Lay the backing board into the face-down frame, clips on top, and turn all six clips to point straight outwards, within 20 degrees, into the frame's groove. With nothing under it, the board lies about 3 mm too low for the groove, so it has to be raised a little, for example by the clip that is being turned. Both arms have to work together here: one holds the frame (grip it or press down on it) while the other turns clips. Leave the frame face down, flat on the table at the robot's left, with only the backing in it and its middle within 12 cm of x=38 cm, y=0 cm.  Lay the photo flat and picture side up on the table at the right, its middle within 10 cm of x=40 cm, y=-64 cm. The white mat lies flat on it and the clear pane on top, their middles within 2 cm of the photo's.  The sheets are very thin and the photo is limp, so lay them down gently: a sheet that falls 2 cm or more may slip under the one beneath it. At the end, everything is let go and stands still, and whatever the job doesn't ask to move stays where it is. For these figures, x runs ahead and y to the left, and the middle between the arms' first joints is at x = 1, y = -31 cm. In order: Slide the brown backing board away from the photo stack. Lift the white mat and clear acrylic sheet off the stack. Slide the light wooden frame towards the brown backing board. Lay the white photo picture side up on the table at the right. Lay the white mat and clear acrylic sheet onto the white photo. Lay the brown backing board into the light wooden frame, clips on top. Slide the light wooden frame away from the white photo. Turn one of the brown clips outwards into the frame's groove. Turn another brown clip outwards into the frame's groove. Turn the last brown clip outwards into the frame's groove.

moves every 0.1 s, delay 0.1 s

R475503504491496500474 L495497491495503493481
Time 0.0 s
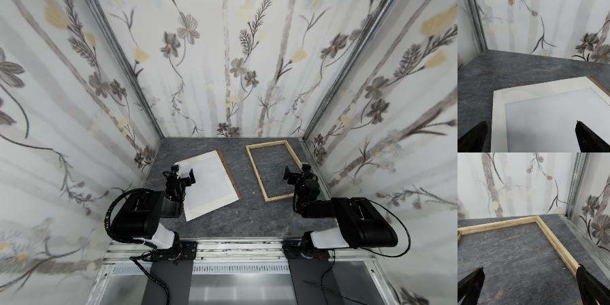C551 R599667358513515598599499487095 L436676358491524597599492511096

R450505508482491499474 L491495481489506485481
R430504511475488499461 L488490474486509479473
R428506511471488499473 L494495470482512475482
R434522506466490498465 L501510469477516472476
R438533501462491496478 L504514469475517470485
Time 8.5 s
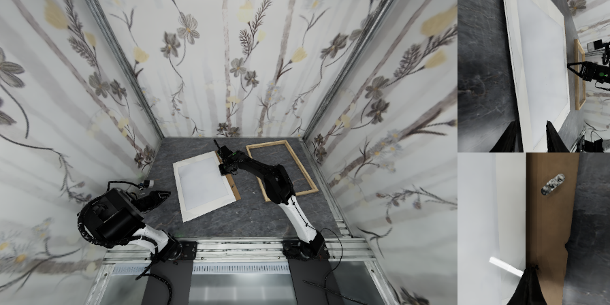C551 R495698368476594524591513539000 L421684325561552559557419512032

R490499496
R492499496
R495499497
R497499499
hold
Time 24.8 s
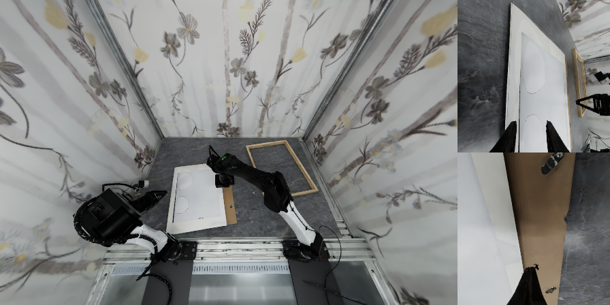C551 R497689337499600499600502508000 L415684327557548566558419509032

R497516506501496499500
R495516507
R495515507
R496510507
R496504506
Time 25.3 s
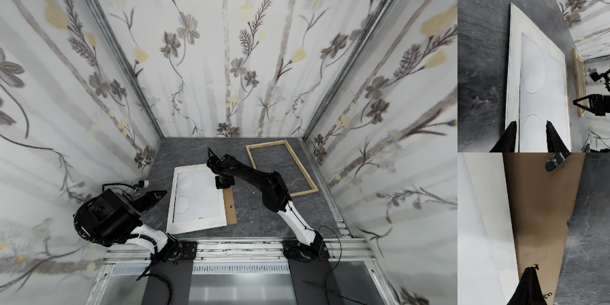C551 R497693337501600498599500514000 L415684327557548566558419509032

R497499504
R498497503
hold
hold
hold
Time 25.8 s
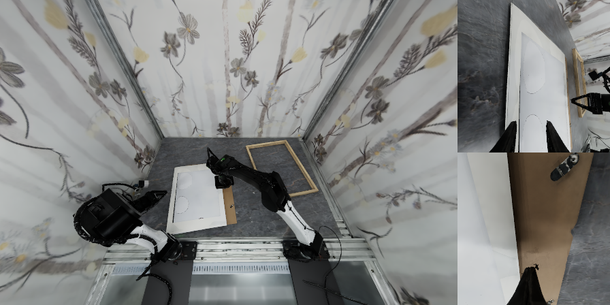C551 R496694338500600500599500514000 L415684327557548566558419509032

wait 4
R501501498
R502504496
R503505496
R504506495
R503503495
R502500496
R501498497
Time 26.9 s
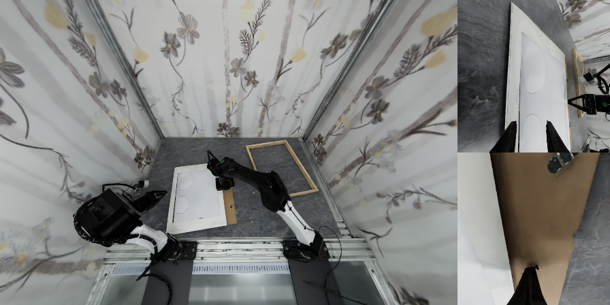C551 R498699337502600498599498514000 L415684327557548566558419509032

R500500500500500500500
hold
hold
R502502499
R501502498
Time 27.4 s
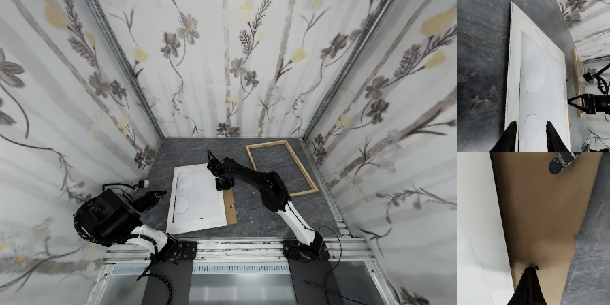C551 R498698337501600499599499514000 L415684327557548566558419509032

R500501497
R496501497
R494503497
R492504496
R494505494
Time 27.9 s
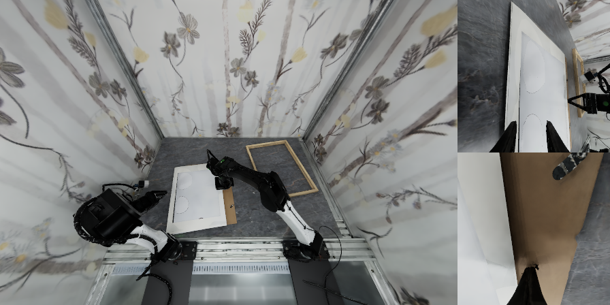C551 R496697338500600499599500514000 L415684327557548566558419509032

R497505493
R500504494
R500504495
R500504496
R500504496
